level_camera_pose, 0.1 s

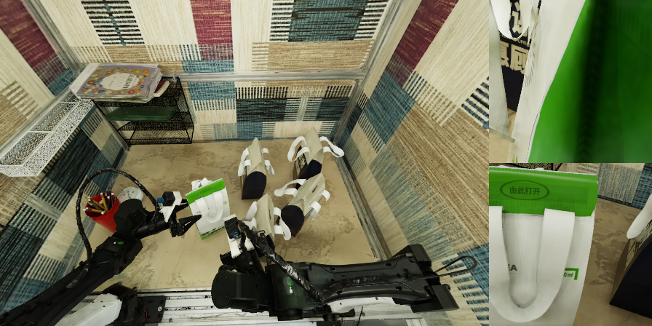R -32 524 201, -33 29 90, 92 -11 37, 0. L -175 614 297, 85 22 47, 50 -6 -87, 62. Camera 794, -1 78 63, 100 1 0
R492631300467529590592489537000 L456653324585522547550494413062

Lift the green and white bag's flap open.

R482636298465508593594498535000 L458657321591516538538499408052
